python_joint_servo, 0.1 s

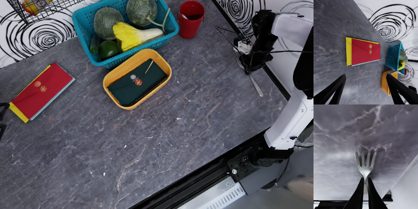R joints -30 118 78 -59 5 -27, 281 -489 14, -18 1 -98, -6 -100 0, 9. L joints 17 116 86 -27 35 -25, 501 362 125, 60 -42 -68, 28 -69 67, 92. Camera 138 11 743, 26 -14 -96, -48 -88 0
right.servo_j([-0.529, 2.066, 1.368, -1.025, 0.080, -0.472])
right.gripper.move(0.009)
left.servo_j([0.295, 2.032, 1.508, -0.471, 0.609, -0.432])
left.gripper.move(0.092)

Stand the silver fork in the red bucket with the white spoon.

right.servo_j([-0.522, 2.015, 1.428, -1.132, 0.063, -0.467])
right.gripper.move(0.000)
left.gripper.move(0.093)
